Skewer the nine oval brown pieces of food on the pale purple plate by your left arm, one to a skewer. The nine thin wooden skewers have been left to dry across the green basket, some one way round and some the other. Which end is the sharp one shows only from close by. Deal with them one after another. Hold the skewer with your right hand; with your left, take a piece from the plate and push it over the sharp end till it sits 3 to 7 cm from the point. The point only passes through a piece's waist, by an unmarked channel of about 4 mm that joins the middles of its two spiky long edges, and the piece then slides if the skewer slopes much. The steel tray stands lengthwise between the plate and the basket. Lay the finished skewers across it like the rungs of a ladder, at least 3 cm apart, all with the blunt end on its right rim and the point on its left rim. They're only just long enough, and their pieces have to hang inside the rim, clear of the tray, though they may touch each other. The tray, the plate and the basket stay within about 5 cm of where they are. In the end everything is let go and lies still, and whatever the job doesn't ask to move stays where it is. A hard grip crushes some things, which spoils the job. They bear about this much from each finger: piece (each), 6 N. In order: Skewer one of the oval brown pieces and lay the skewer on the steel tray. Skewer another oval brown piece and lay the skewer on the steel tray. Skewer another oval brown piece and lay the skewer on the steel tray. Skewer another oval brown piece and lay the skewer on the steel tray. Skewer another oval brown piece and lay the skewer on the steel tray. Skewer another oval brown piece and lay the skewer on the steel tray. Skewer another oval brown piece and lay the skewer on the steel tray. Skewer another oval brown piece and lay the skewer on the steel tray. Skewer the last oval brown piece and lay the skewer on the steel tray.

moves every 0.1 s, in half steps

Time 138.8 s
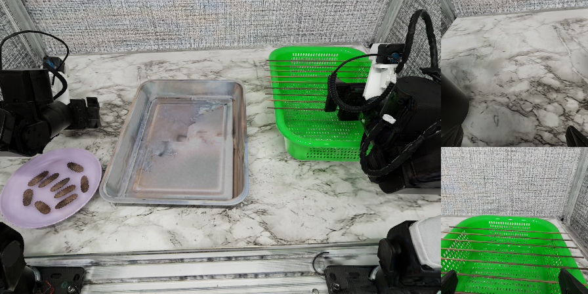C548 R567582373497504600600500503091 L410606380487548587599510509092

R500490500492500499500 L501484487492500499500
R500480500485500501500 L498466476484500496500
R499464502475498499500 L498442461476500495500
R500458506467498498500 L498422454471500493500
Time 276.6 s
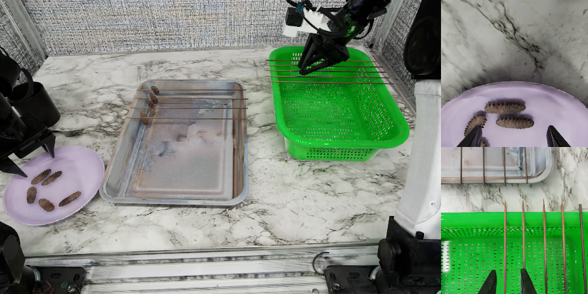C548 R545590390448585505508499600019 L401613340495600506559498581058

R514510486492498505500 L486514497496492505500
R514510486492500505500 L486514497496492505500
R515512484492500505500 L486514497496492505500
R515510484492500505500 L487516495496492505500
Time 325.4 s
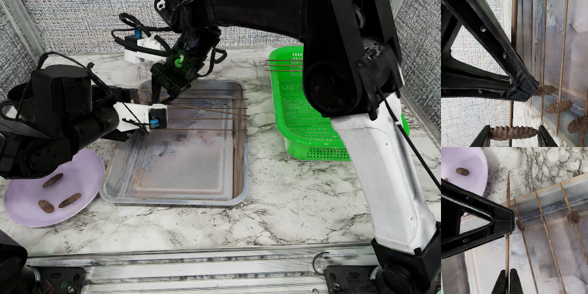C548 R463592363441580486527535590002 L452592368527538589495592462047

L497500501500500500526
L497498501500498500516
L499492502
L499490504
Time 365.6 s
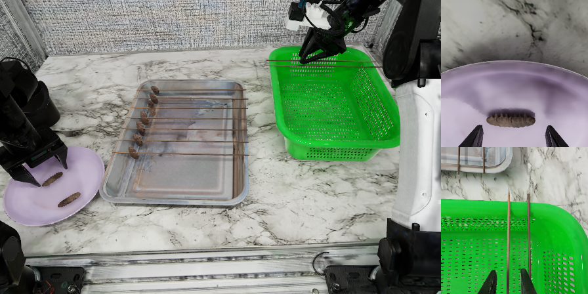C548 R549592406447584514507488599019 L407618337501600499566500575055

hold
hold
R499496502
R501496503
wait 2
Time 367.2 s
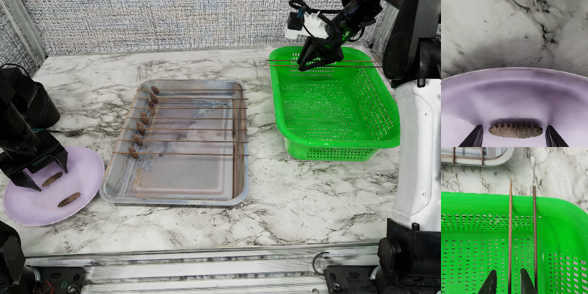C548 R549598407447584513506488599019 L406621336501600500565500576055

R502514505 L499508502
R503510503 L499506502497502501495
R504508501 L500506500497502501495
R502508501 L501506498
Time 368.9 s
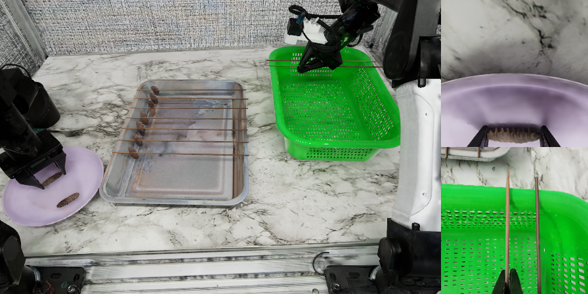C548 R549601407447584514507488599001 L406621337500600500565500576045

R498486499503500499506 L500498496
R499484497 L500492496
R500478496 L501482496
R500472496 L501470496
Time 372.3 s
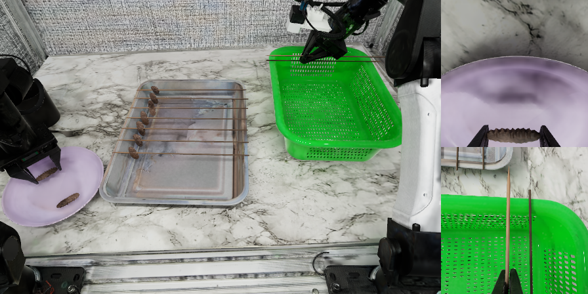C548 R549593406448584515507487599001 L406616336501600498574501567045

R497454475 L499500502500604500500
R490436470500502500500 L500500500500622500500
R484420464 L500500500500632500500
R464422461500502500500 L500500500500636500500
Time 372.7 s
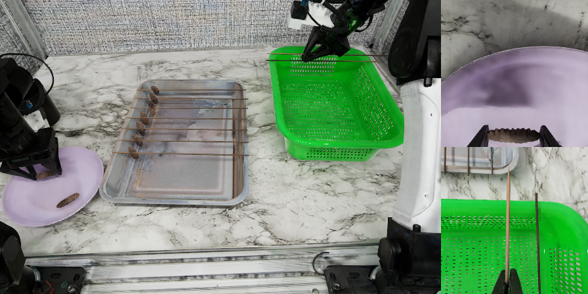C548 R549590403448584513508490599001 L406616336501600498597500526045

R445432460497502501500 L499500502500638500500
R428454458493504502500 L500500500500640500500
R424474458489504502500 L497500501500640500500
R429484460487508501500 L497500501500624500500
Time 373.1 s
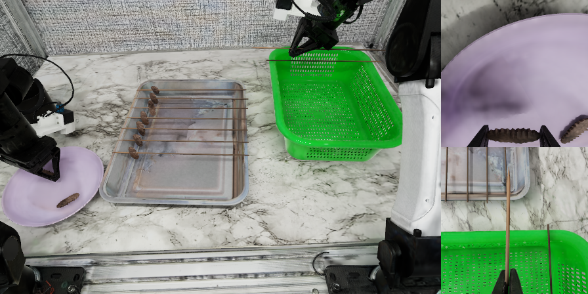C548 R538583397447584509508494599001 L405616336501600498589498455045

R433484468491508501500 L498500499500610500500
R432482470493510502500 L500476504501576503500
R431476472495508502500 L502452507503550503500
R429474473495508502500 L508434518511536511500
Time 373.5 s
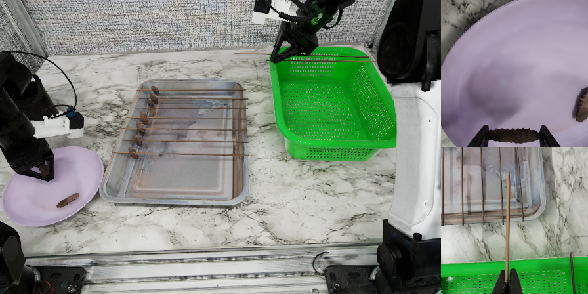C548 R527584392447585505511501599001 L405613337499600499567500425045

R431476474495508502500 L514428525520532516500
R431480472493510502500 L521440525525534520500
R432482470493510502500 L519452529526532521500
R431482472493510502500 L517462534530532522500
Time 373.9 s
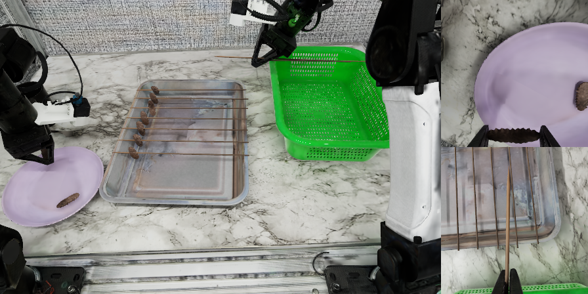C548 R515584387447585501513508599001 L408604342492599511551514415045

R432484470495510502500 L515464544535532522500
R432484470495510502500 L516466549540530519500
R432486470494510504500 L516470549540530517500
R431486472494510504500 L518474548541530516500
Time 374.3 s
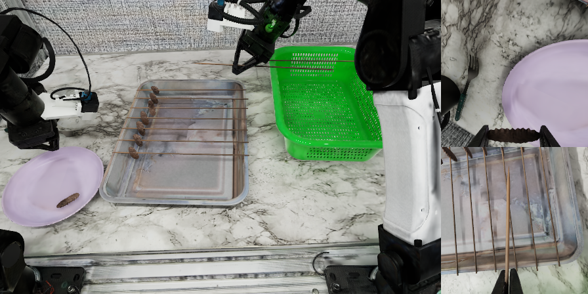C548 R505585382448585496517514598001 L412599348488595530535533412045

R431488472494510504500 L521474553544532514500
R431490472493508506500 L524474556547530511500
R431492472493508506500 L527474559548530508500
R432496470493510506500 L530472561550530504500
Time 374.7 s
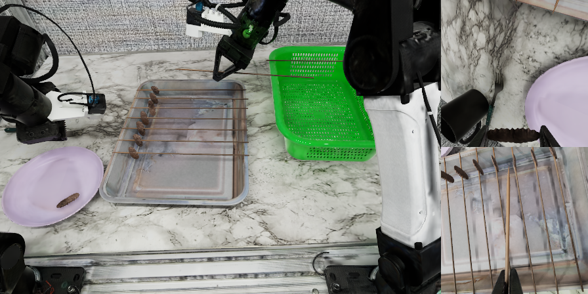C548 R494586377447585493520520596001 L415597353489587549519550415045

R430500469492510505500 L534470564552532503500
R428504469491508507500 L539470566554532499500
R428502471493508508500 L545470566555534495500
R430508471491508507500 L550468566557534492500
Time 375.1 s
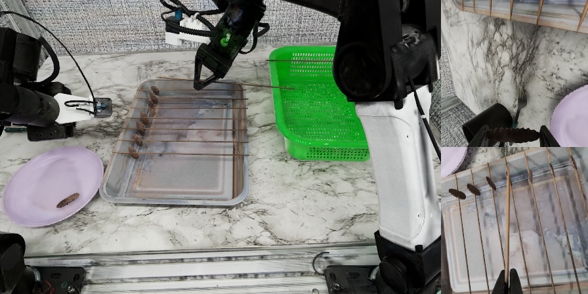C548 R484587371446584491523525594001 L419597360496576565507565425045

R428514471490508509500 L552464565559536490500
R427514472490508509500 L556460566560536488500
R431520474488508508500 L555456564560536488500
R447516482491506507500 L547456552549528489500
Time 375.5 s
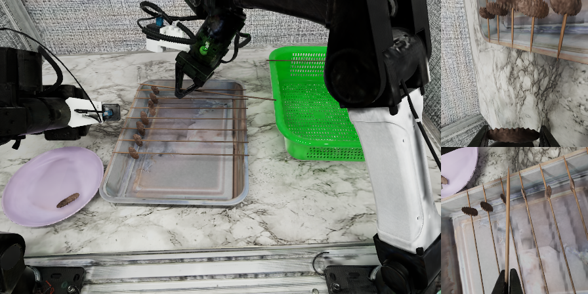C548 R474588367445583489526529592001 L425598367510561578498579439045

R454520487491504507500 L543458544545526489500
R458522486491504507500 L538456540543522488500
R460522487491502507500 L538464536538522489500
R466518487492500505500 L528470523531516492500
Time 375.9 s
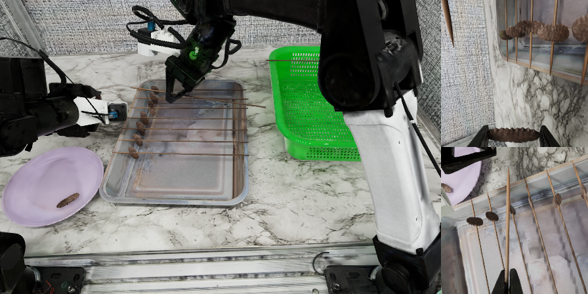C548 R470590365443582488528532590001 L430596372520550584496586450045

R469516491493500506500 L526468516526512493500
R473514492496500505500 L524468509524508494500
R472508494497500507500 L528476506519508494500
R471510491498498506500 L527484502515508495500
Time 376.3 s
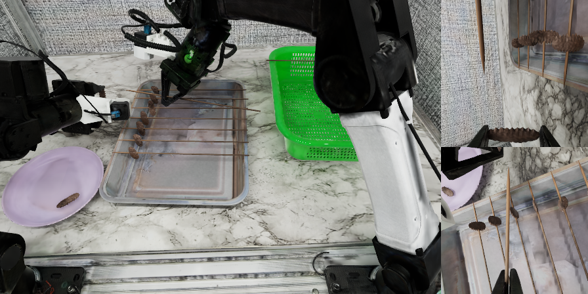C548 R468591364443581488529534589001 L432594373524543587495590456045

R474512490496498505500 L527486502513506494500
R476514491496498505500 L523486500513504494500
R479512494496498505500 L517488500510502495500
R481510495498496506500 L508488501510500495500
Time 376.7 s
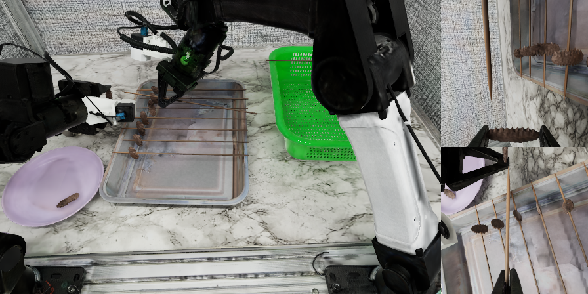C548 R466591363443581487530535589001 L435594373527541587494591459045

R484510496498496506500 L504488501508498495500
R484508496498496506500 L502490501508498495500
R484508496498496506500 L502492501506498496500
R484508496498496506500 L502492501506498496500
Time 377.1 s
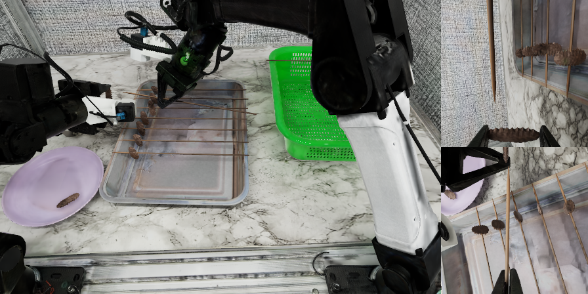C548 R466592363442581487529536589001 L436593373526540588494591460045

R486508497 L502492501506500496500
R490504498 L502494501504500495500
R496502500 L502496501
R498500499
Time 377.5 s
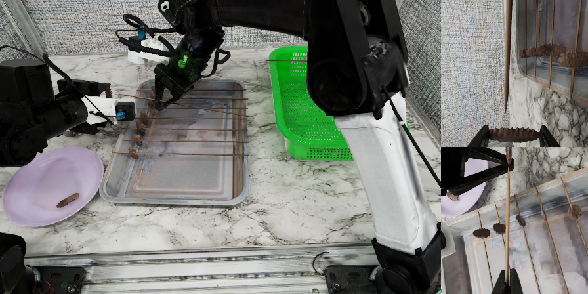C548 R464592363441579485528537589001 L436592374527538589496592462045

hold
hold
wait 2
L507498498
L512496496
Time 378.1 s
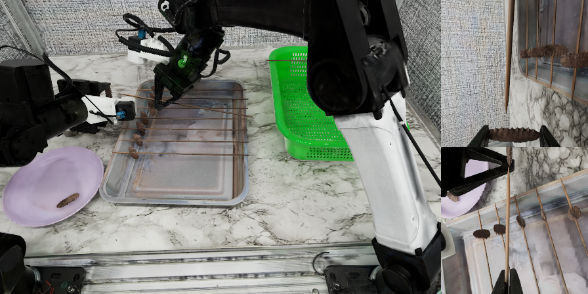C548 R464592363441579485527537589001 L436592374527538589496592462045

L511496498
L511492498
L509490499
L506488500
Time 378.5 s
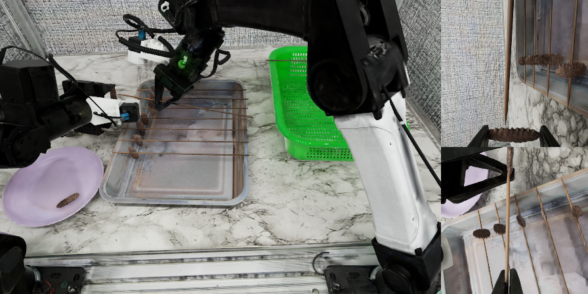C548 R464593362441579485527537589001 L439593373529538588496592461045

L499488502
L496484505502494501500
L496482505504496501500
L496482505
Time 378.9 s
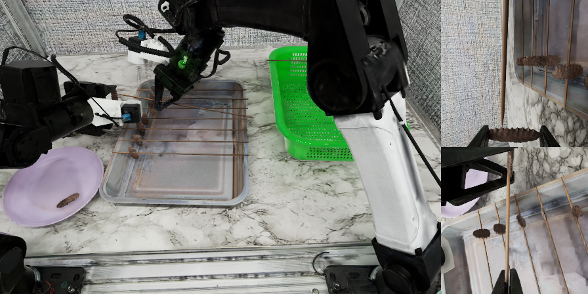C548 R464593362441579485527537589001 L439593372528539588496592460045

L496482505
L498484506
L499486504
L499492504
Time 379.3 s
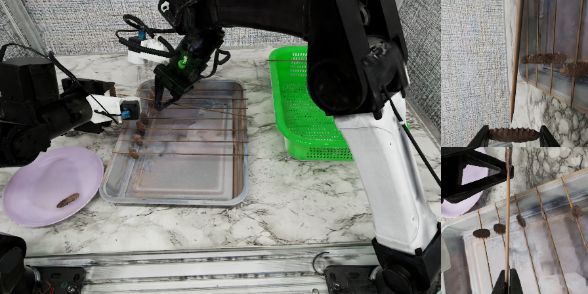C548 R464593362441579485527537589001 L438591373527538589496592462045

hold
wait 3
L507502498
L512504496
L512504496
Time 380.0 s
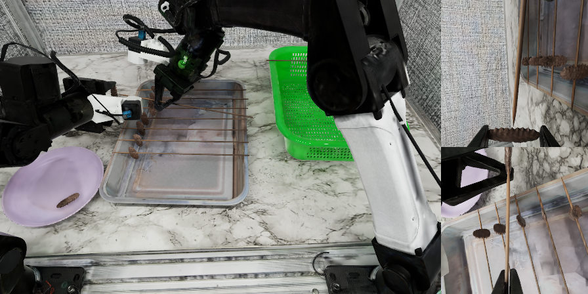C548 R464593362441579485527537589001 L440591373528538588496592462045

L510504497
L508504497
L510504495
L512504496
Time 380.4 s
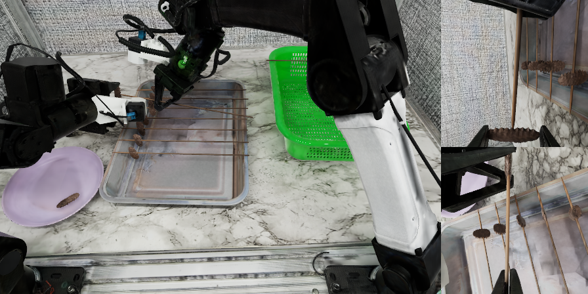C548 R464593362441579485527537589001 L442591372528538588494592462045

L512504496
L512504496
L510504497
L509504499
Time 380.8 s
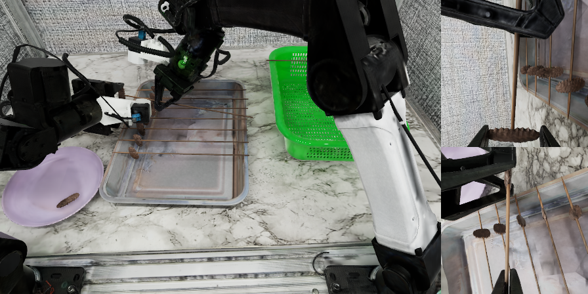C548 R464593362441579485527537589001 L444591371528538588494592462045

L511504498
L511504500
L513504501
L515504501
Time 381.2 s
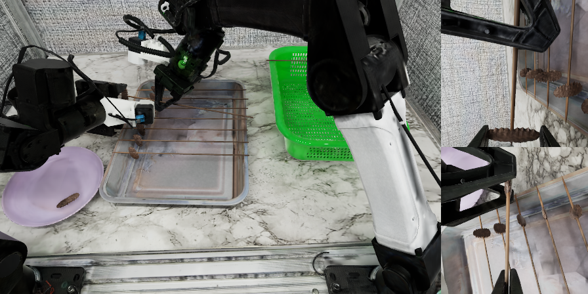C548 R464593362441580485528537589001 L446591371527538588494592462045

L515504501
L513502501
L515502501
L513502501
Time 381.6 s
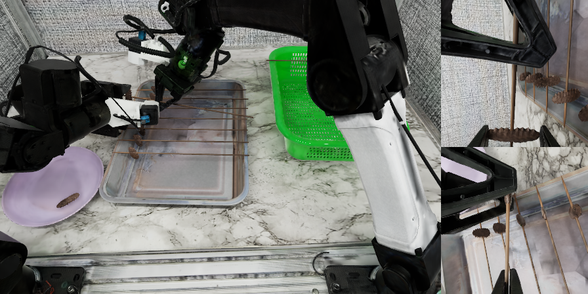C548 R465593362441580485528537589001 L448591370527538588494592462045

L515502501
L515502499
L515500501
L515500499
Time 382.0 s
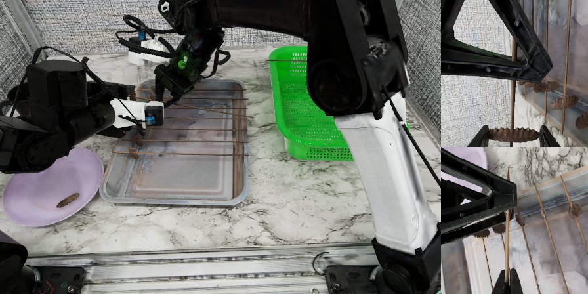C548 R465593362442580485528537589001 L450591370527538588493592462045

L513500499
L511500498
L511500498
L511500498
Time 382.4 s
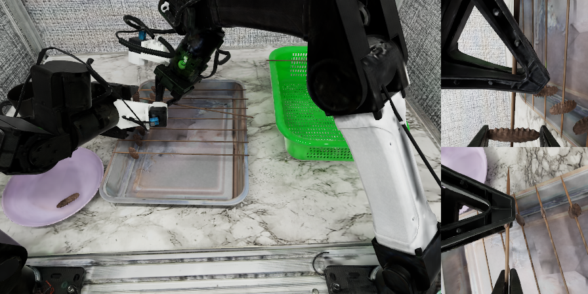C548 R465593362442580485528537589001 L452591369528538588493592462045

L511500498
L507502498
L504502501
L502504501
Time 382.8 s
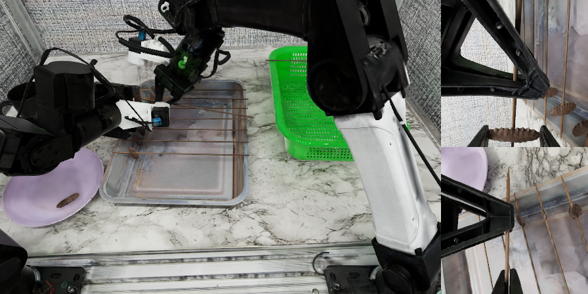C548 R465593362442580485528537589001 L453591369527538589494593463045

L502504501
L504504501
L504504501
hold
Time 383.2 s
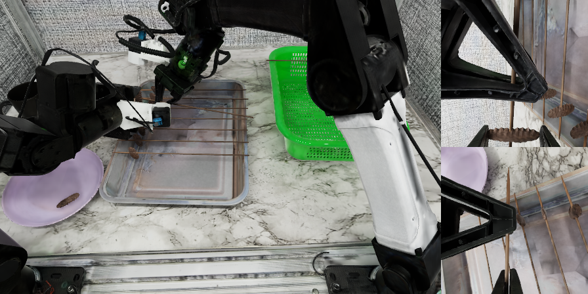C548 R464593362441580485528537589001 L454591369527538588495592462045

hold
hold
hold
L500500500500500500523
